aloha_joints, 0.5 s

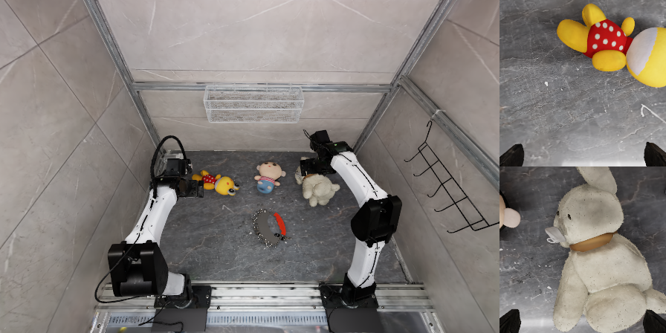R joints 13 115 111 -65 9 8, 458 -224 192, 38 -7 -92, 4 -99 9, 93. L joints 2 84 68 -45 1 2, 365 314 178, 49 0 -87, 0 -100 0, 92. Camera -96 75 905, 63 -1 -78, 0 -100 1
[0.036, 1.464, 1.189, -0.786, 0.012, 0.027, 0.99, 0.229, 2.011, 1.938, -1.137, 0.165, 0.138, 0.99]

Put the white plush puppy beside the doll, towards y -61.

[0.036, 1.464, 1.189, -0.786, 0.012, 0.027, 1.00, 0.225, 1.988, 1.928, -1.057, 0.119, 0.181, 1.00]
